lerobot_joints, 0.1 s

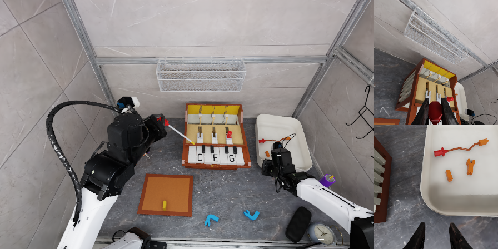R joints 17 80 44 -10 16 17, 369 -243 111, 71 -7 -70, -11 -99 -1, 33. L joints -21 61 92 -46 -9 -42, 292 222 468, 94 -20 -26, 0 -79 61, 17. Camera -102 92 877, 67 7 -73, 8 -100 -2
{"right_j1.pos": 16.8, "right_j2.pos": 80.2, "right_j3.pos": 43.5, "right_j4.pos": -10.2, "right_j5.pos": 15.6, "right_j6.pos": 16.9, "right_grip.pos": 35, "left_j1.pos": -21.2, "left_j2.pos": 61.4, "left_j3.pos": 92.4, "left_j4.pos": -46.5, "left_j5.pos": -9.5, "left_j6.pos": -41.5, "left_grip.pos": 18}

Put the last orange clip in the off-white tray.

{"right_j1.pos": 24.6, "right_j2.pos": 77.3, "right_j3.pos": 34.0, "right_j4.pos": 2.1, "right_j5.pos": 21.4, "right_j6.pos": 20.1, "right_grip.pos": 36, "left_j1.pos": -21.2, "left_j2.pos": 61.4, "left_j3.pos": 92.4, "left_j4.pos": -46.5, "left_j5.pos": -9.5, "left_j6.pos": -41.5, "left_grip.pos": 0}
